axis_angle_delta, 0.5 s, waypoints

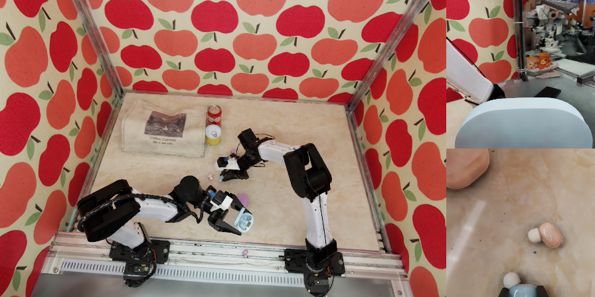R 297 27 14, -26 69 -67, 94 35 -1, 20. L 52 -36 213, -47 -88 7, -88 47 -2, 58. Camera -182 24 974, 54 1 -84, 6 -100 2

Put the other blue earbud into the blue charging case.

right position: -7.0 -8.6 12.7; rotation: -0.60 -0.64 0.48 31.9; gripper: 1.6
left position: 0.1 0.6 -0.4; rotation: 0.66 0.63 0.40 2.9; gripper: 4.5
